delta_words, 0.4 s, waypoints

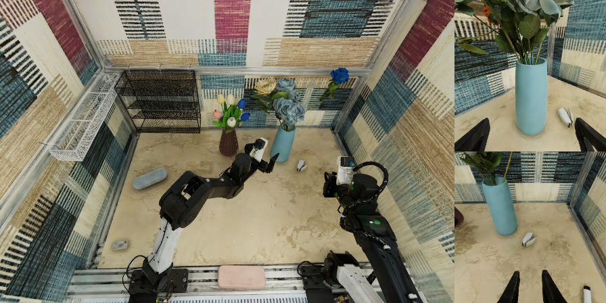R 371 650 410, 1 41 91, 100 0 -2, 24. L 168 696 564, 67 2 74, 74 -1 -67, 92. Camera 884, 0 78 62, 100 0 0

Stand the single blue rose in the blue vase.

done
